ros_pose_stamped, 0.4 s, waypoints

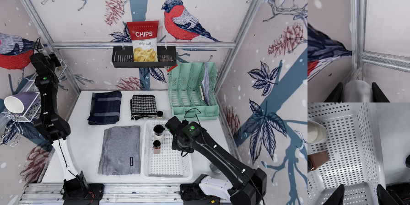R 181 -208 169, 22 -8 -97, -21 -98 4, 46. L 634 551 418, 92 38 3, 38 -92 1, 41. Camera -121 -63 896, 63 0 -77, 0 -100 0
right_pose: {position: {x: 0.1806, y: -0.2075, z: 0.1692}, orientation: {x: 0.988, y: -0.100, z: 0.117, w: 0.031}}
right_gripper: {position: 0.0464}
left_pose: {position: {x: 0.6341, y: 0.5514, z: 0.4183}, orientation: {x: -0.682, y: -0.138, z: -0.705, w: 0.139}}
left_gripper: {position: 0.0414}

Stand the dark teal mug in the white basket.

right_pose: {position: {x: 0.1622, y: -0.2773, z: 0.1761}, orientation: {x: 0.985, y: -0.126, z: 0.110, w: 0.033}}
right_gripper: {position: 0.0404}
left_pose: {position: {x: 0.5983, y: 0.5513, z: 0.4543}, orientation: {x: -0.672, y: -0.136, z: -0.714, w: 0.141}}
left_gripper: {position: 0.0353}
